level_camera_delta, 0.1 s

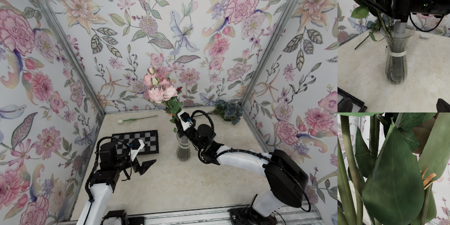R 21 531 472, -60 -10 79, 79 -19 58, 23. L -112 610 320, 83 27 50, 52 -1 -85, 95. Camera 832, -2 72 69, 100 3 0

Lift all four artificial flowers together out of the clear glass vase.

R501508503502525493499
